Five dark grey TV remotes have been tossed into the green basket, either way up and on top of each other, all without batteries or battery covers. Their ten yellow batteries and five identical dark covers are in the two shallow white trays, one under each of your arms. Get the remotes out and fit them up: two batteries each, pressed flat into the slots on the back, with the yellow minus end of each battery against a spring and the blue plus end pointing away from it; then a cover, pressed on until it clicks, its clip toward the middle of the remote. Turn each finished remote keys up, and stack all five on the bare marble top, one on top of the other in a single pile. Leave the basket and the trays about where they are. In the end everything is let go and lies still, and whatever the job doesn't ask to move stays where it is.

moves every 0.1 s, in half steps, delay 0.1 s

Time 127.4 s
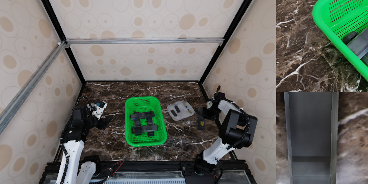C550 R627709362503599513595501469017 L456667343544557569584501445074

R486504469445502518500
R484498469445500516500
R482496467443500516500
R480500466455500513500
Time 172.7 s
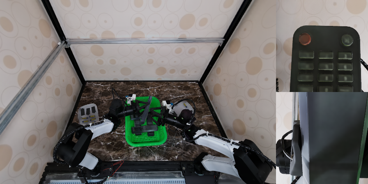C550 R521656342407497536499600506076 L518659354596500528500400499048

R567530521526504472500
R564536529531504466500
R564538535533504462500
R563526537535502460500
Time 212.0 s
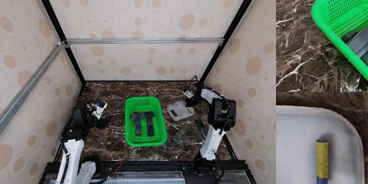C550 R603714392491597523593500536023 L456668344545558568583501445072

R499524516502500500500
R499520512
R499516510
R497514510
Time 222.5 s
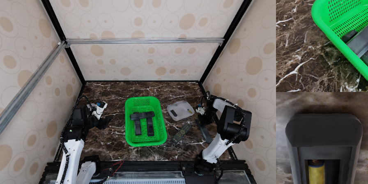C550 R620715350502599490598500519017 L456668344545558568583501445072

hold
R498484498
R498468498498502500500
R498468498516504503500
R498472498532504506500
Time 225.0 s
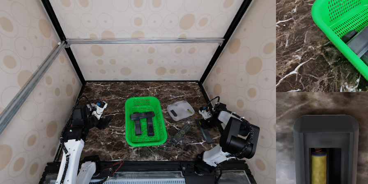C550 R620716349495597522598501518007 L456668344545558568583501445072

R488528505499500508500
R487526509501500508500
R489524515505498508500
R489524515505498508500
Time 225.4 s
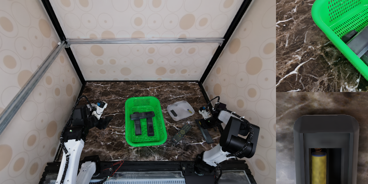C550 R620716349494597522598502518007 L456668344545558568583501445072

R489524515505498508500
R489524515506498506500
R489524513504498506500
R489524511504500506500
R489524511504500506500
R489524511504500506500
R489524511504498506500
R489524511504498506500
R489524511504498506500
R489524511504500506500
R491512507506500504500
R494500506506500502500
R496490502508502501500
R498480500508502499500
R498474500508502501500
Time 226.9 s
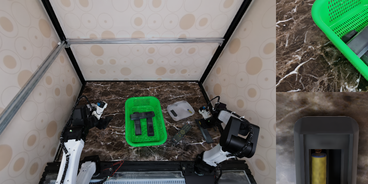C550 R620715350494597524598501519007 L456668344545558568583501445072

R498472500508502501500
R496468502502500502500
R493458508
R488448527496494500500
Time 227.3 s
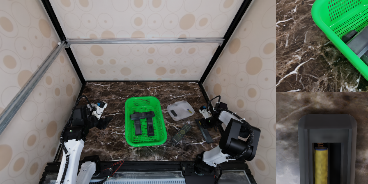C550 R620712350494597524598501519007 L456668344545558568583501445072

R483444541492490497500
R472456556482484495516
R466476560470482494516
R473496534472488496509
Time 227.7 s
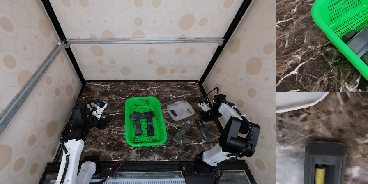C550 R617703361496598520596498529022 L456668344545558568583501445072

R476496532470488494500
R475492534469486490500
R481492535473488490500
R473492542473484488500
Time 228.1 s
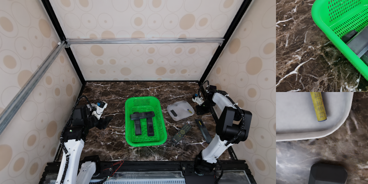C550 R613702371499600509592497539022 L456668344545558568583501445072

R476492532469484488500
R482492531471486490500
R480498527473486490500
R483504511473486490500
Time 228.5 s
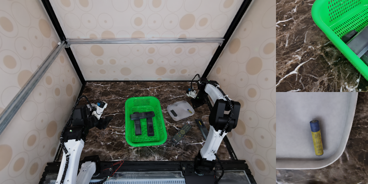C550 R609700380504600499588497547022 L456668344545558568583501445072

R487504513475486490500
R487506507479488490500
R490508501480490493500
R492512497482492493500
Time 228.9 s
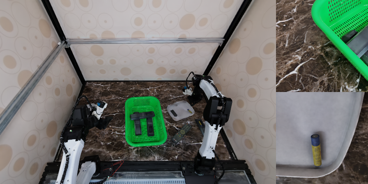C550 R607700385509599492585497553022 L456668344545558568583501445072

R494514500484494495500
R494516500486494495500
R496514498486494497500
R496514494490496497500
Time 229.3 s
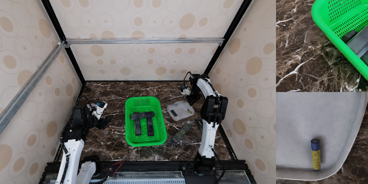C550 R606702386511599489583497556022 L456668344545558568583501445072

R498518494490498497500
R499518492492498499500
R497518492492498499500
R497514492492498499500
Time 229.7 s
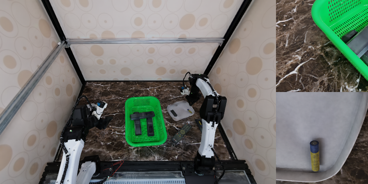C550 R606702387512599488582497557022 L456668344545558568583501445072

R497514492494498500500
R497514492494500500500
R497514492494500500500
R497514492494500500500
R499512492494500500500
R499508492
R500504494
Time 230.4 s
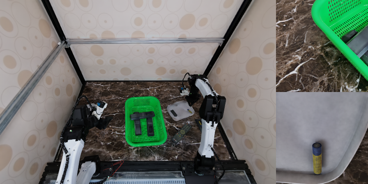C550 R606704386512598486582498557022 L456668344545558568583501445072

R500500496
hold
hold
hold
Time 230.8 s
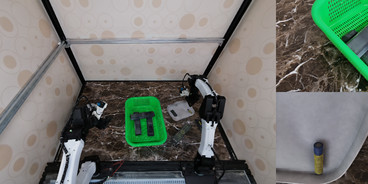C550 R606704386512598485582498557022 L456668344545558568583501445072

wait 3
R500510502
R500522502
R502542502
R502554506
R503554512504500500500
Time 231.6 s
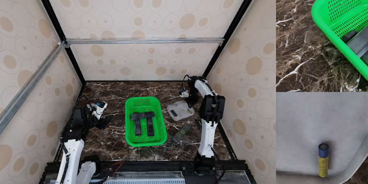C550 R605709383512598482582501557022 L456668344545558568583501445072

R503548516
R503540518504500500500
R503532516
R503528514
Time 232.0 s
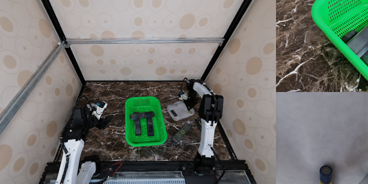C550 R605715384512597481582501557022 L456668344545558568583501445072

R503520514
R503518510502500500500
R503520510
R503522508
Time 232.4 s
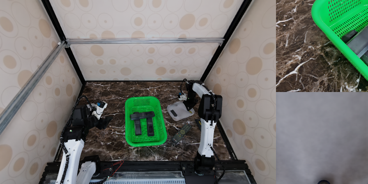C550 R605718384512597480582502557022 L456668344545558568583501445072

R503516510
R503510512
R503508510
R503508508
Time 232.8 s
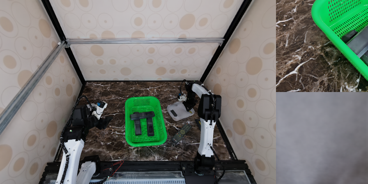C550 R605719384512597480582502557022 L456668344545558568583501445072

R504508506
R504508506
R504506504
R502504502
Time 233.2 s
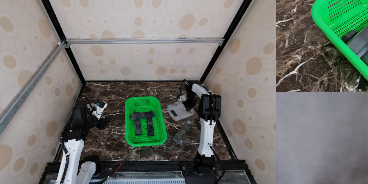C550 R606720385512597481582501557022 L456668344545558568583501445072

hold
hold
hold
R500498500498500500478
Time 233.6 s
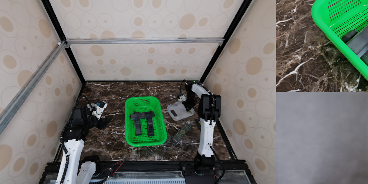C550 R606721385512598481582501557022 L456668344545558568583501445072

R500498500498500500478
R500498500498500500492
R500498500498500500492
R500498500500500500492
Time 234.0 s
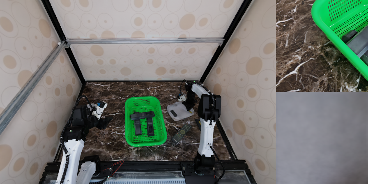C550 R606721385512597481582501557009 L456668344545558568583501445072

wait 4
R500486500
R500474500
R500470500
R500466502
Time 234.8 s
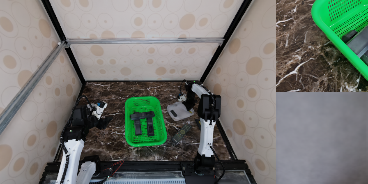C550 R606719385512597480582501557010 L456668344545558568583501445072

R500458500
R500448498502502500492
R505438488506506502492
R512430479512512505492
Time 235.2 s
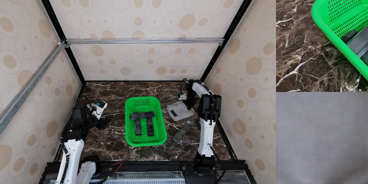C550 R606716385512597480582502557010 L456668344545558568583501445072

R519430461522520508492
R530428450529528510492
R538436449539536511492
R537448459547538511492
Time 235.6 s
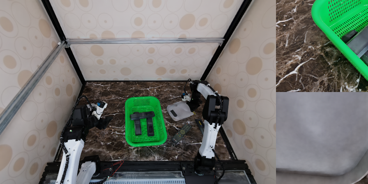C550 R610709374507598483587502549010 L456668344545558568583501445072

R535458462551538512492
R532462472551534510492
R523466494546526507492
R520472503542522507492
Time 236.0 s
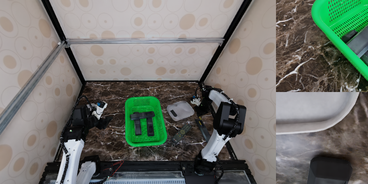C550 R616705363502600498595499532010 L456668344545558568583501445072

R516482505538520507492
R516486497534518506492
R512482503528514504492
R509482513528510502492
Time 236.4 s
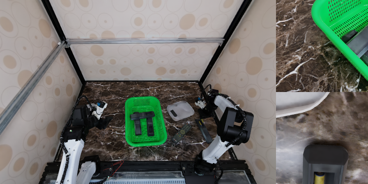C550 R618706359499600506597500524009 L456668344545558568583501445072

R507486517526508500492
R505492508522508502492
R507492509522508502492
R507492515520508499492
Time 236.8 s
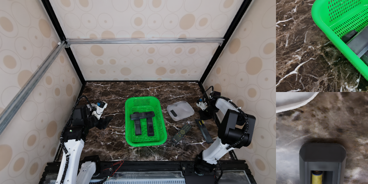C550 R619708358498599510598499522010 L456668344545558568583501445072

R505492516520506499492
R503490520518504499492
R503486518518504499492
R503482518516504499492
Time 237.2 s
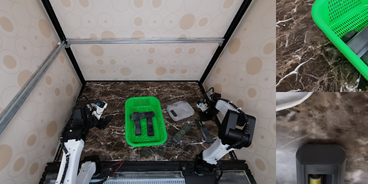C550 R619710358499599512598499521010 L456668344545558568583501445072

R501482516516504499492
R501482514514504499492
R501480514514504499492
R501482512512504501492
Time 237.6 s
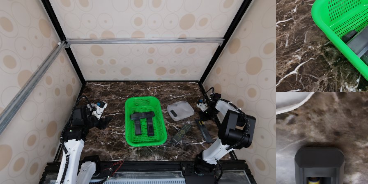C550 R619709359499599515598498520010 L456668344545558568583501445072

R501488510510502501492
R502496504
hold
hold
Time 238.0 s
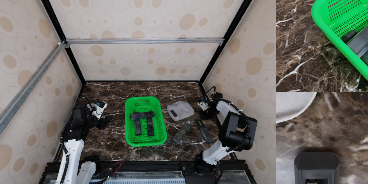C550 R620707360499598519598497519010 L456668344545558568583501445072

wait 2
R500504500
R502508500496500500492
R502512498
R504516498
R504520498494500502492
R502524498492500501492
R502532496490500503492
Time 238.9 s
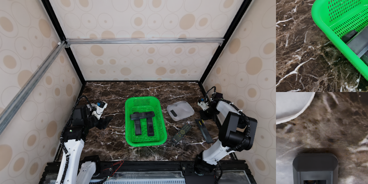C550 R620708360499598519598497519010 L456668344545558568583501445072

R500538498490500503492
R500532498490500503492
R502530498492500503492
R502530498492500503492
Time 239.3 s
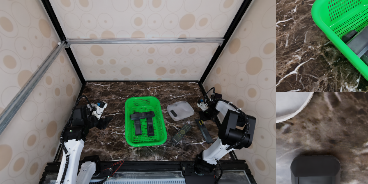C550 R620711360498599516598499519010 L456668344545558568583501445072

R502530498492500501492
R502528494490498503492
R503524490490498503492
R503520488490498503492
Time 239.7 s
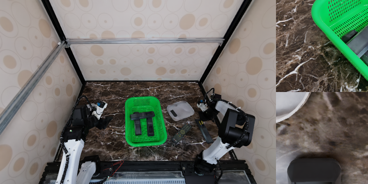C550 R621713360497599515598500518010 L456668344545558568583501445072

R503518488492498503492
R499516488492498503492
R497516490492496503492
R497516490492496501492
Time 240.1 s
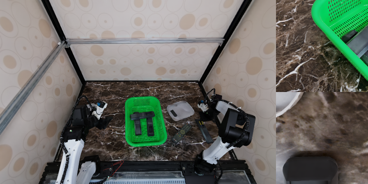C550 R621713360497599515599500517010 L456668344545558568583501445072

R497516490492496501492
R497516490492496501492
R497516490492498501492
R499512492492498501492
R498506494
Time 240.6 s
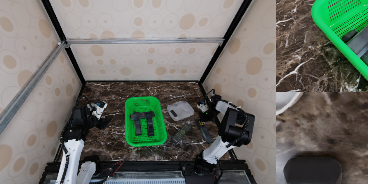C550 R621715359496599513598502518010 L456668344545558568583501445072

hold
hold
R502496500
R502496500
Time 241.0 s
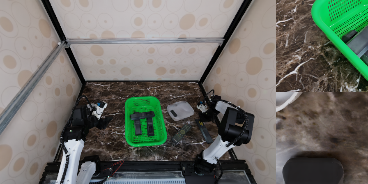C550 R621715359495599511598502519010 L456668344545558568583501445072

R502496502
R502496504
R502496504
R504496504
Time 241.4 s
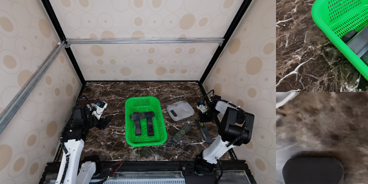C550 R621715358496599510598502519010 L456668344545558568583501445072

R502496504
R502498506
R502498504
R502498504
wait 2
R500500502502500500514
R500500502502500500508
R500500502502500500506
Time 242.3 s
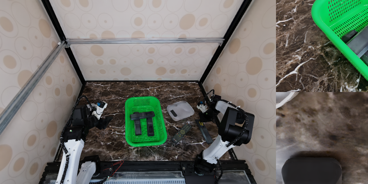C550 R621715358496599511598502519019 L456668344545558568583501445072

hold
hold
hold
hold
R498484498500500500500
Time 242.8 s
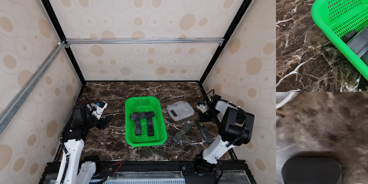C550 R621715359496599511598502519017 L456668344545558568583501445072

R498468494498500502500
R498466496484502499500
R498468500472502496500
R498480496461502491500
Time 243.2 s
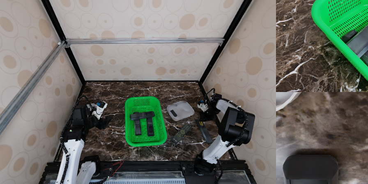C550 R622710361497600509598501518017 L456668344545558568583501445072

R491502481448504492500
R490508467441504490500
R493502463441504488500
R497502466455504489500
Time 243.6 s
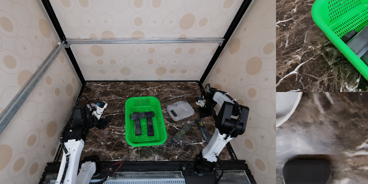C550 R621710364502599489598500519017 L456668344545558568583501445072

R497504462466504494500
R499512460474504496491
R500518470480502499491
R500522478482502499500
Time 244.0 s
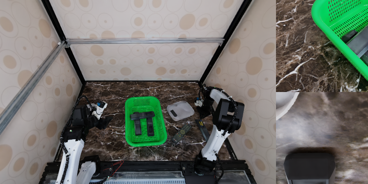C550 R621711362504598480598500518007 L456668344545558568583501445072

R499524480484502501500
R499520482486502499500
R499516484488500499500
R499520482486500501500
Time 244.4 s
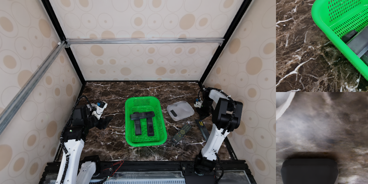C550 R621713361503597477598501518006 L456668344545558568583501445072

R498528476484502501500
R496534470482502503500
R497540464480502503500
R495546454476502504500
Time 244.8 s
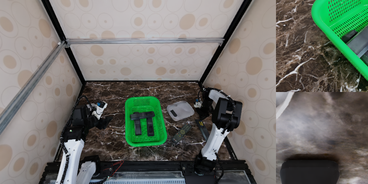C550 R621714360503597476598501518006 L456668344545558568583501445072

R494552447471502506500
R492550439468502506500
R491548433466500505500
R491548427462500505500
R492546423460500505500
R500500500500500500500
R500500500
